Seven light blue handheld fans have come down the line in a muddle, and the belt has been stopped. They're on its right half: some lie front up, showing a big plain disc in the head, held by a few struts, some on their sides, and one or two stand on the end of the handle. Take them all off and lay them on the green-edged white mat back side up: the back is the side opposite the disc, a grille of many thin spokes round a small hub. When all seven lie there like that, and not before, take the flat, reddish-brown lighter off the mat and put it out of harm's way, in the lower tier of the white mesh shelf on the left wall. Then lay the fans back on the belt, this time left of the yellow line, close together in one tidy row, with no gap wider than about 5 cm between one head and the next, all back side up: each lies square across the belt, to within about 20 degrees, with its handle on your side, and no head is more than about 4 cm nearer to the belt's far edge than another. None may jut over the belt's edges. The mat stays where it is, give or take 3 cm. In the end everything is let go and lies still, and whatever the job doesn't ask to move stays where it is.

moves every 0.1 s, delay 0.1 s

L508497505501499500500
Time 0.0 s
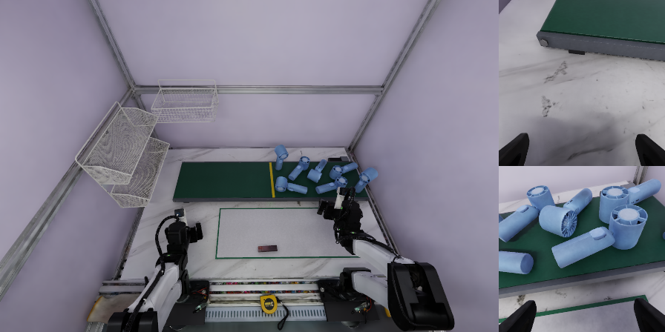C550 R593698370505549587599509489092 L434712347486561578598501517093

L517493510502499499500
L526487517504497499500
L526475525508493498500
L525466532512490498500
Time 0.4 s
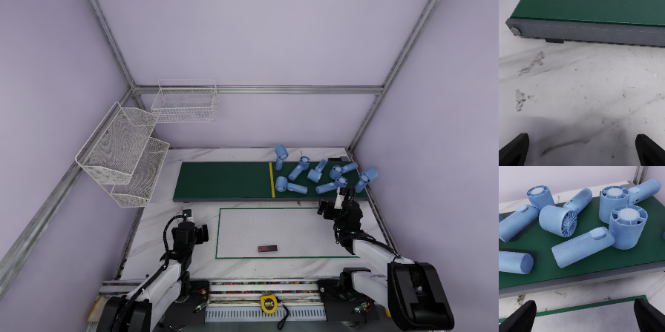C550 R593698370505549587599509489092 L442715347491565575599501511093

L524465533513487497500
L524466532513487497500
L525468531513487497500
L515473524511488497500
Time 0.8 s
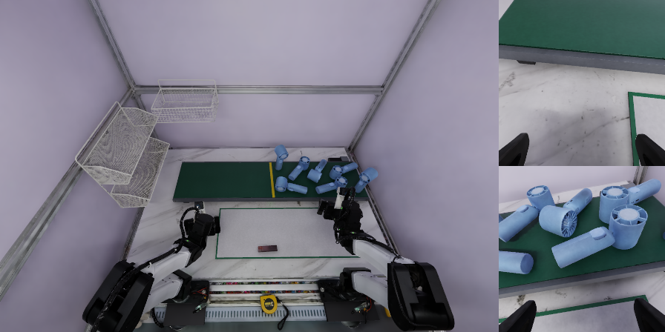C550 R593698370505549587599509489092 L452710354490562578599500512093

L516474523511488497495
L520475524510489497495
L528474527510490497500
L520478521508491498500
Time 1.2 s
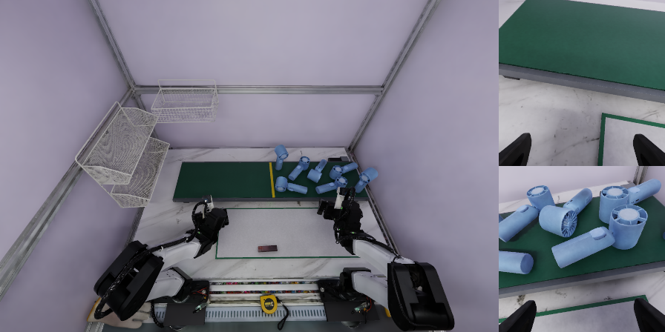C550 R593698370505549587599509489092 L462704361487557581598496518088

L518479519508491498500
L519480519507491498500
L527480522507492498500
L519484517506492499500
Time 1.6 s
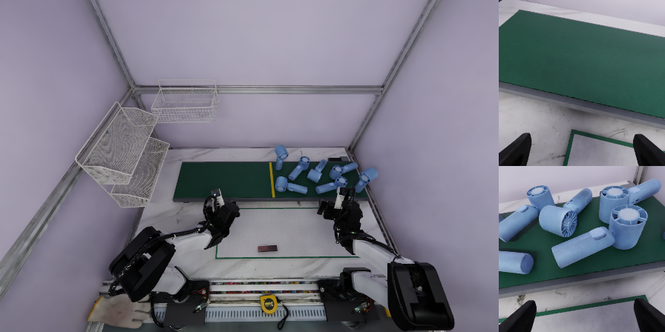C550 R593698370505549587599509489092 L472699368487552584597491521088

L519484516506492499495
L520485516506492499495
L528483520507492498500
L520486516506493499500
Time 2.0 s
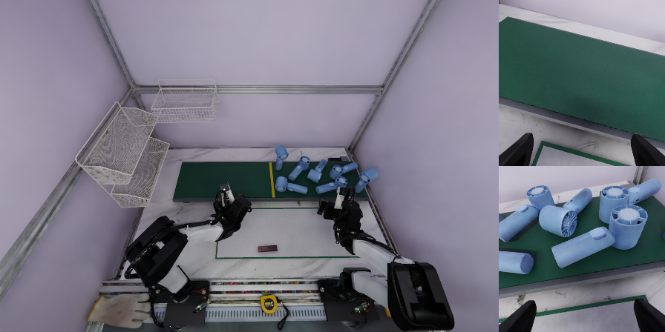C550 R593698370505549587599509489092 L482696373486549586596487523084

L519486515506493499500
L521486516506492499500
L530484520507492498500
L521487515506493499500
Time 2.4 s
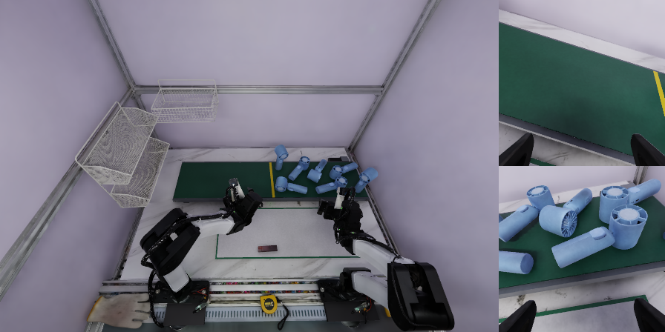C550 R593698370505549587599509489092 L492692379486545588595481525084

L519488514506493499500
L520488515507493499500
L530486519508493497500
L522488514506494498500
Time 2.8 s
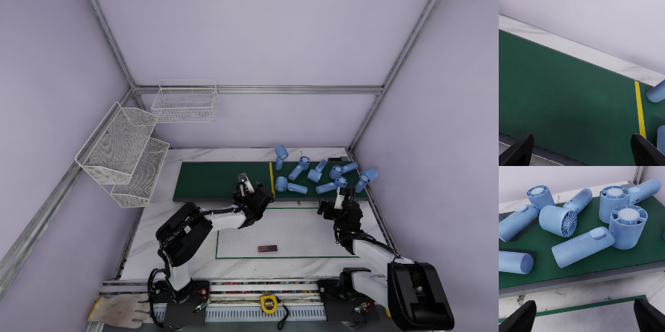C550 R593698370505549587599509489092 L501690384485541590593476526084

L522488514507494498500
L523487515507493498500
L531487519508493497500
L522490513506494498500
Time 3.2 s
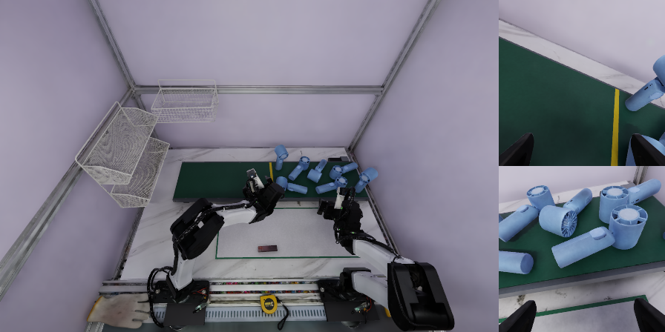C550 R593698370505549587599509489092 L512687390486536592591469526084

L521491512506494498500
L522490514507493498500
L531488519508493496500
L522492512506494498500
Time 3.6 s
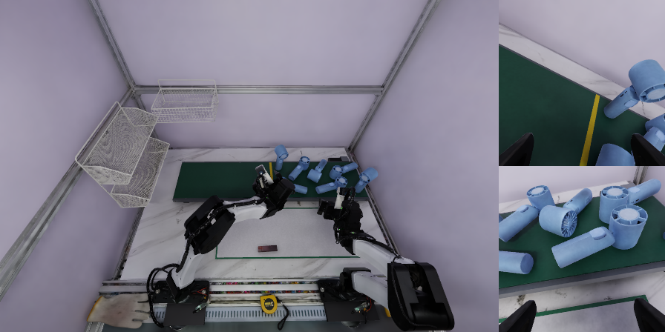C550 R593698370505549587599509489092 L522684395485531594589462526084

L521492512505494498500
L523490514506494498500
L529489517507494497500
L527493515506495498500
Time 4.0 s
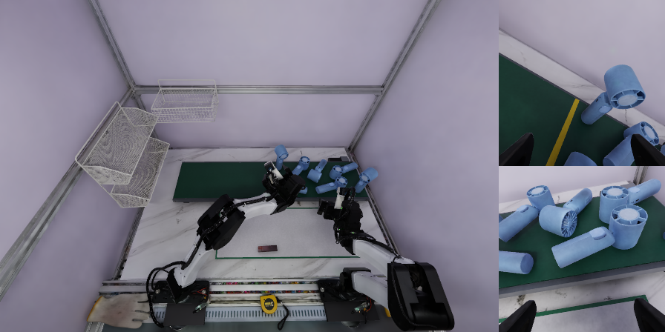C550 R593698370505549587599509489092 L532681401485526595585455526084

L521496511505495499500
L515496510504495500500
L511496508503495500500
L508496506502495501500
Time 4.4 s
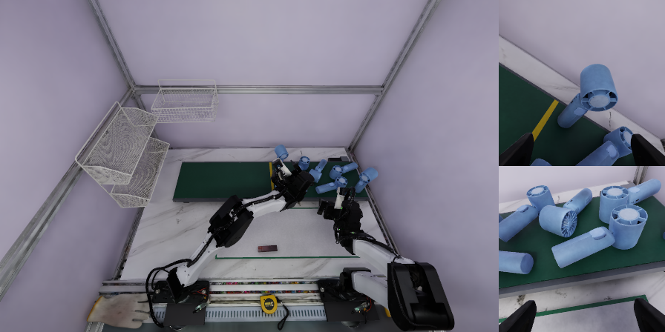C550 R593698370505549587599509489092 L541679406485522597583449524084

L505498505502495502500
L502501505501496502500
L500503505501496502500
L500503506500496503500
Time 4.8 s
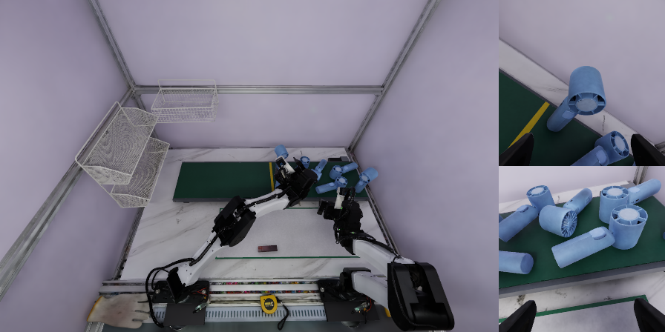C550 R593698370505549587599509489092 L544678408485520597581447524084

L500501508501496502500
L499501507501496503500
L497502504500497503500
L496502502500497504500
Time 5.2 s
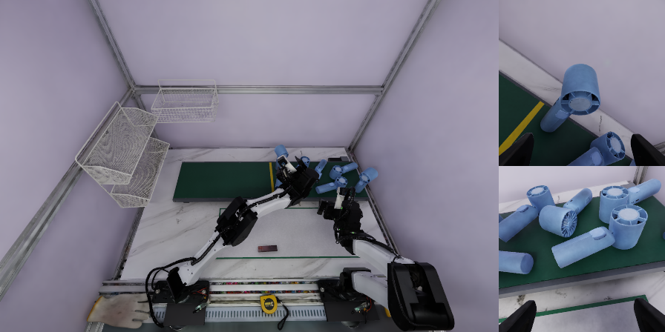C550 R593698370505549587599509489092 L546678410485519597581445523084

L495501501500497504500
L495501501500497504500
L495501501500497503500
L495501501500497503500
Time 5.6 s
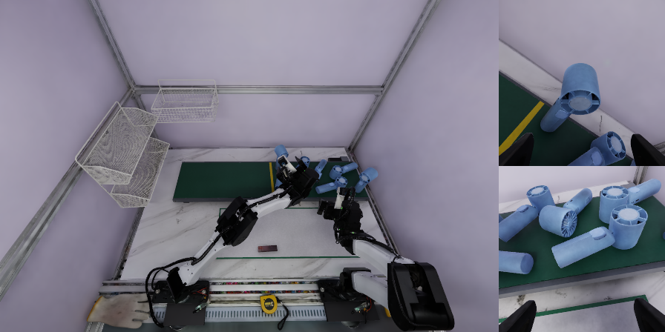C550 R593698370505549587599509489092 L546678410485519597581446523084

L496501501500497503500
L496501501500497503500
L497501501
L498501500
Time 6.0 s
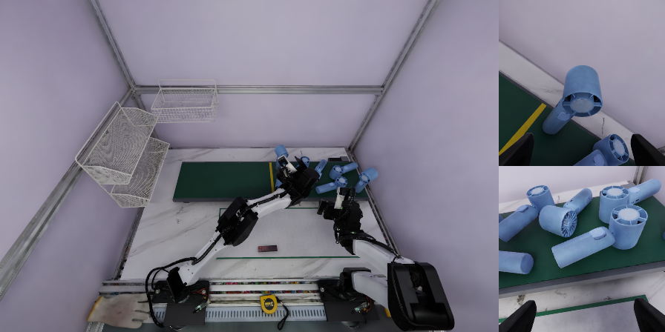C550 R593698370505549587599509489092 L545679410482518597581448525084

hold
hold
hold
hold
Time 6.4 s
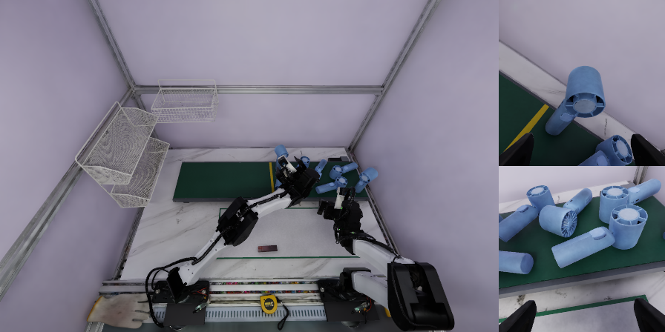C550 R593698370505549587599509489092 L545679410481518596582449526084

L498500511500501499500
L495500521500502499500
L492502534
L491504543500504499500
L496504532499504499500
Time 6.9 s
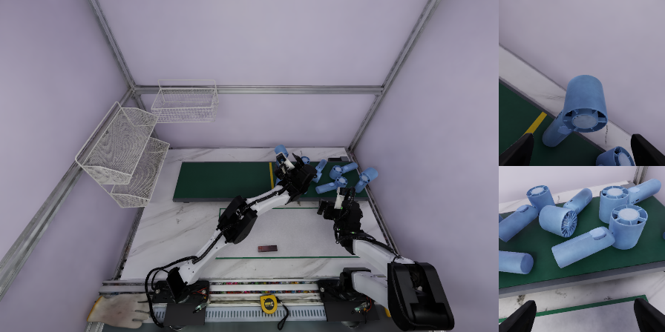C550 R593698370505549587599509489092 L542678416480517596581448527084

L501506524499505500500
L506504518499506500500
L509502512499506500500
L509503507498506500500
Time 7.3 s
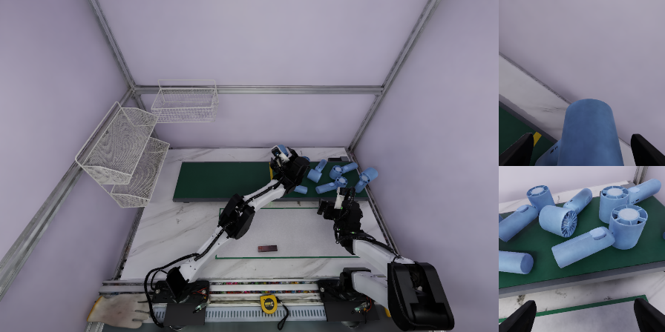C550 R593698370505549587599509489092 L539679425479517596581447527084

L506503504498505500500
L504502503499504500500
L504502503499503499500
L504502502499503499500
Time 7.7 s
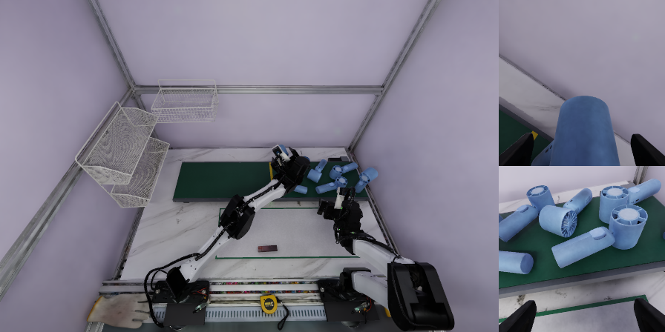C550 R593698370505549587599509489092 L540680426481517597582448525084

L504501502499503499500
L503501502
R490494499503497499500 L502501501500502499460
R481488498507495498500 L501500501500501499460
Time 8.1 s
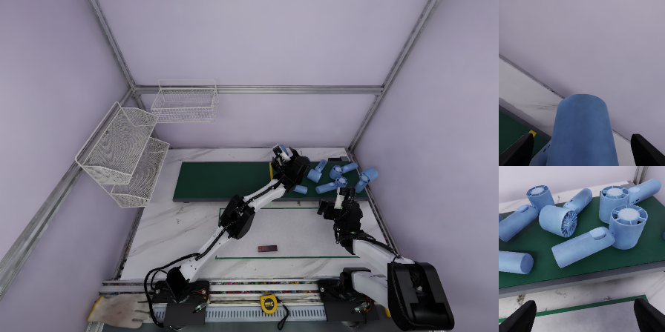C550 R593698370505549587599509489092 L541680427483518597582448524075

R470481497512492496492 L501500500500500499475
R466474497516491495492 L500499500500500499488
R473473499516493495495 L500499500501500499488
R473469501517494495488 L500499500500500499488
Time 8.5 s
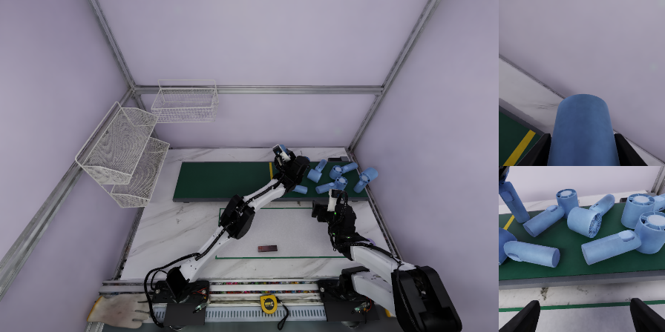C550 R582696368496542591600507501085 L541680427484519597582448524052

R472467501518494495488
R474469500517494496494
R471466499519493496491 L501490494
R467463499521492495492 L502481488
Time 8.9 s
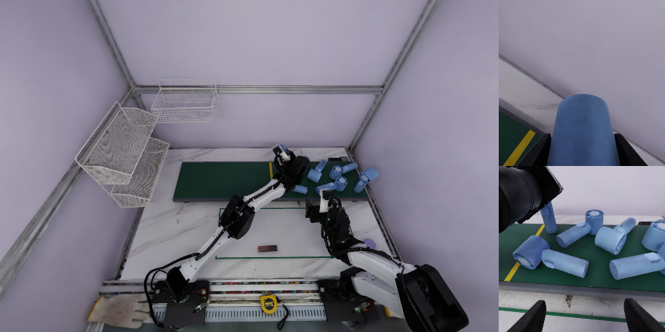C550 R572689367488530595599501512071 L541680427484519597582448524052

R463463498521491495500 L500469481499501499490
R466464498521492496500 L498457474498502498490
R473466499519494497500 L497448472498502497490
R469462499521493497500 L490437473495505491490
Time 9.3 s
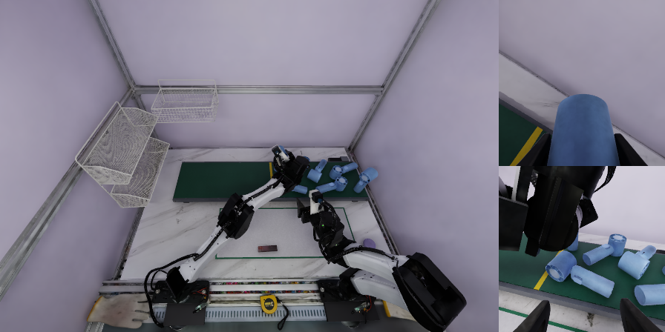C550 R559682366477516596597493524066 L540680424483523596583451526052

R462458499523491496500 L482429475493508485490
R463458506521492497500 L474432476489510482490
R468456514520494500500 L472437478488510480490
R482461513516498503500 L476452476486509480490
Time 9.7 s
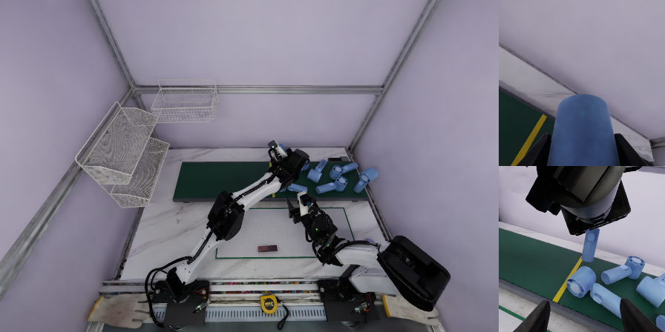C550 R547677366468505594593483533066 L536666417495535594580445525052

R490471506511498503500 L484470470483508482490
R496479500508499503500 L497485458480508483490
R496482500506499503500 L505492451480507484490
R497483500506499503500 L505490458485505487490
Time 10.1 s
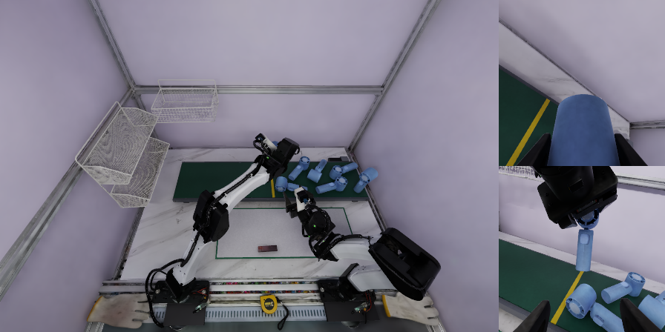C550 R545673369467499594593480532066 L530660411507551586572438531052

R497485500505499503500 L507486460489503488490
R497487500504499502500 L507482464491502489490
R497491500503499502500 L505480467493502490490
R498495500 L504478470495501491490
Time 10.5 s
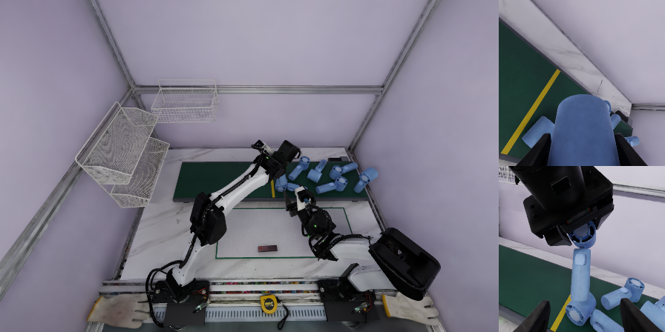C550 R545670369467495594593481532066 L532664401514564576568438539052

R499497500 L503475474497501491490
L502474480499500492490
L500473483500500493490
L498472485500500494490
